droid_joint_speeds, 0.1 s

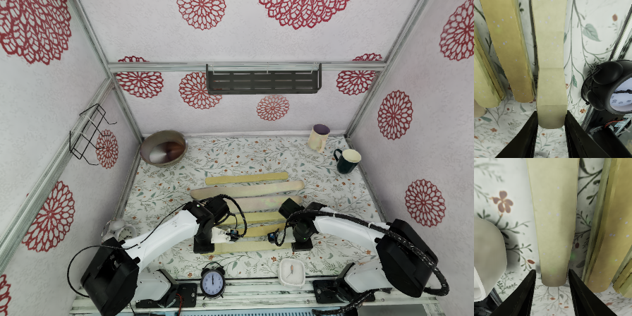R joints 40 84 43 -51 -1 -53, 163 -165 23, 0 0 -100, 100 5 0, 49. L joints -41 77 48 -63 0 46, 147 174 67, -2 1 -100, -100 -4 2, 35. Camera -119 70 892, 63 -2 -77, -3 -100 0

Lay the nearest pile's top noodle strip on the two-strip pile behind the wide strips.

[-0.02, -0.01, -0.05, 0.05, -0.01, 0.00, 0.71, 0.00, 0.00, 0.00, 0.00, 0.00, 0.00, 0.74]
